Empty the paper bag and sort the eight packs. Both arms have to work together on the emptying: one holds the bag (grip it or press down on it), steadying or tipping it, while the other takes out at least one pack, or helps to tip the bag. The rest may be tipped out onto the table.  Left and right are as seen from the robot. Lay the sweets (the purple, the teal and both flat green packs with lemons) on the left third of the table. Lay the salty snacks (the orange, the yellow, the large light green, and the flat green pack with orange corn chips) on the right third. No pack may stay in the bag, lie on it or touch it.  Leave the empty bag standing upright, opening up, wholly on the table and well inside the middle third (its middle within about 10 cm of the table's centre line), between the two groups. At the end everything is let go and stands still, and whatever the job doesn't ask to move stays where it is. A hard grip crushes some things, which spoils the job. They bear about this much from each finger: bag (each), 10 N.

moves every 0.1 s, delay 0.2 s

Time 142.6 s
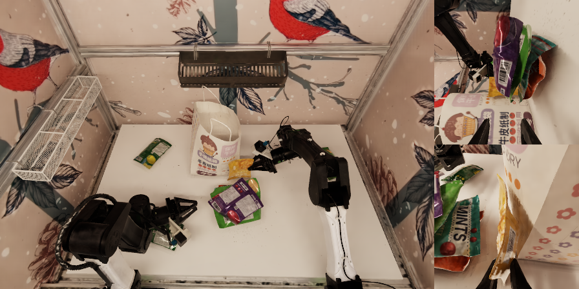C550 R525705390410542488487501599015 L476702349592515537487599492033

hold
hold
hold
R500499500500500500494 L494507494485492506517
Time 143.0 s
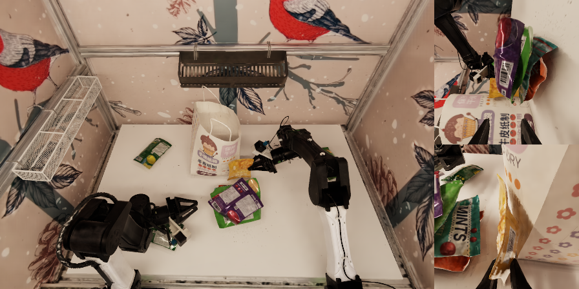C550 R525705390410542488487501599015 L476701349592514535488599492033

R500499500500500500494 L489513488469485511517
L485518482456479516509
L482535478444476520500
L478553475433472522500
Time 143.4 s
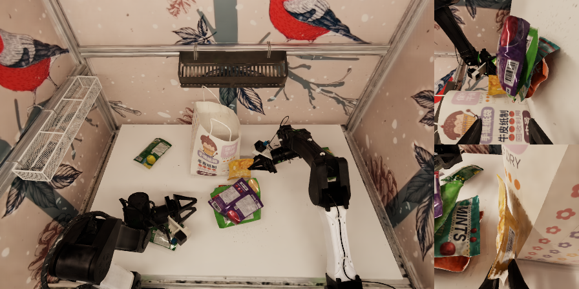C550 R525705390410542488487501599012 L476697348590520539486598484050

L474556470428470524500
L471552464427469526500
L469548460429469526500
L469548457433470526500
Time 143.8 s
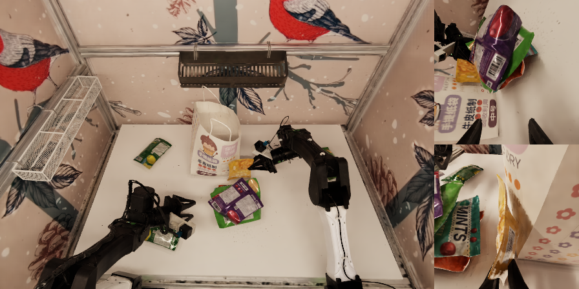C550 R525705390410542488487501599011 L473703345576552539479576439050

L470547455438472525500
L476545461451478520500
L482539468464484516500
L489534477478490511500
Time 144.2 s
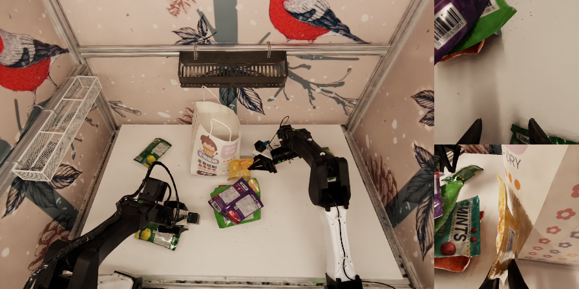C550 R525705390410542488487501599011 L468714337552584513488522403050

L495528485488495507500
L497517491495498505500
L496512492497499504500
L487506492498500505500
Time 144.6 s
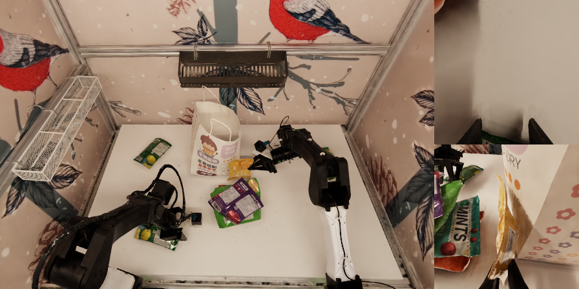C550 R525705390410542488487501599011 L466723333543590498498499400050

L480504490497500507500
L470504489497501510500
L462503488497501512500
L451501488497502515500
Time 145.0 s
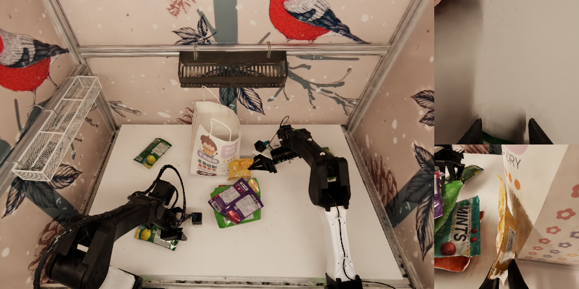C550 R525705390410542488487501599011 L464724333542591499500499400050

L442500487497503518500
L435501487497505520500
L431502486497506522500
L430503485496507522500
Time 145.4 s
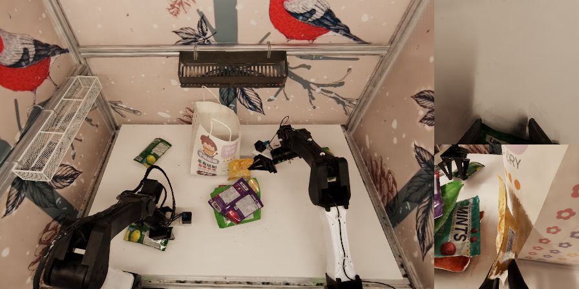C550 R525705390410542488487501599011 L452725334532595501504499400050

L429502485496507523500
L434500485496508522500
L439500485495508520500
L466493486494508515500
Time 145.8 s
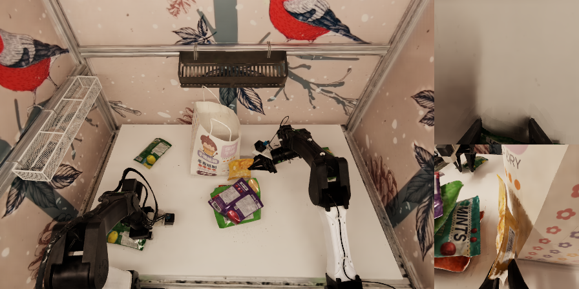C550 R525705390410542488487501599011 L431726335514599502505501400050

L490487487494507510500
L501470487494505506500
L501456486495502504500
L489443484499491503500
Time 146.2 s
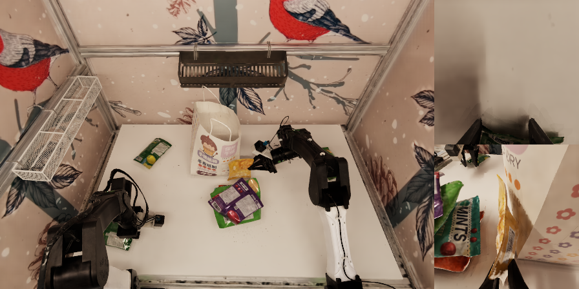C550 R525705390410542488487501599011 L422724336502600502501502400050

L482441478500482503500
L475443472501474502500
L474446471501471501500
L478456473500474500500
